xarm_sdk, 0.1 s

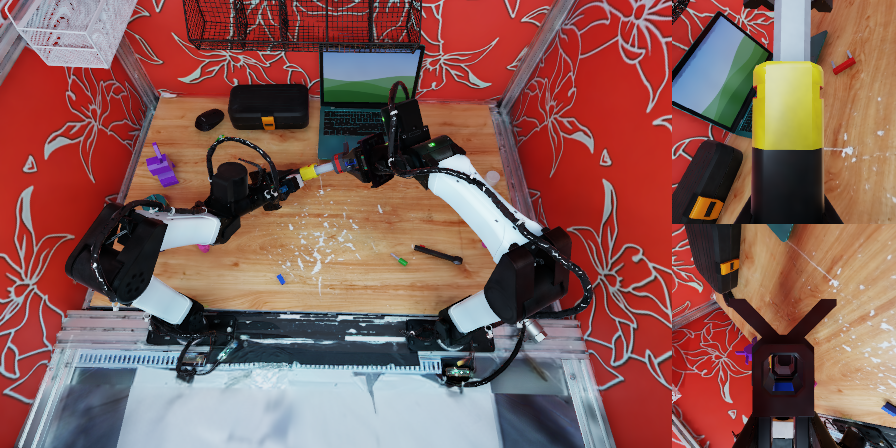R 332 -60 222, 38 64 -67, -64 -34 -69, 28. L 358 87 122, 68 -66 -32, -66 -35 -66, 33. Camera -154 -33 869, 46 0 -89, 2 -100 1
right.set_servo_cartesian([331.7, -59.5, 222.4, -134.3, 16.6, -46.1])
right.set_gripper_position(247)
left.set_servo_cartesian([357.9, 87.5, 122.2, -115.7, -42.7, -116.4])
left.set_gripper_position(291)

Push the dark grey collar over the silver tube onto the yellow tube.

right.set_servo_cartesian([330.6, -47.5, 218.3, -134.7, 16.3, -45.7])
right.set_gripper_position(191)
left.set_servo_cartesian([357.0, 85.6, 124.8, -114.6, -42.9, -118.2])
left.set_gripper_position(183)
